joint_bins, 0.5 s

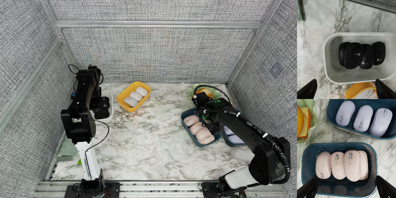R joints 23 86 73 -68 29 87, 296 -270 167, 30 -40 -86, -90 -41 -12, 92. L joints 5 121 119 -82 -11 -95, 420 372 164, 9 19 -98, 98 17 12, 92. Camera -130 69 881, 63 -1 -77, 0 -100 1

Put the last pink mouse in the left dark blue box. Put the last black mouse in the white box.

128 127 128 128 128 128 254 128 128 129 128 128 128 254
